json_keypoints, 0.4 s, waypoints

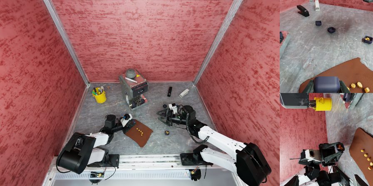R 228 -65 193, 35 89 -29, -6 -29 -96, 65. L 230 116 95, 44 -83 -34, -89 -46 0, 30. Camera -139 79 870, 64 -2 -77, -2 -100 1
{"right": {"points": [185.6, -171.8, 227.8, 230.7, -52.8, 233.3, 225.6, -77.5, 152.2]}, "left": {"points": [177.6, 216.2, 135.7, 208.0, 104.6, 95.3, 252.2, 127.6, 95.6]}}

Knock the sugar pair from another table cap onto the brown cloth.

{"right": {"points": [185.9, -172.0, 224.9, 230.8, -52.8, 229.4, 224.8, -78.3, 147.9]}, "left": {"points": [172.7, 224.6, 135.6, 191.0, 137.1, 53.2, 226.6, 153.6, 52.9]}}
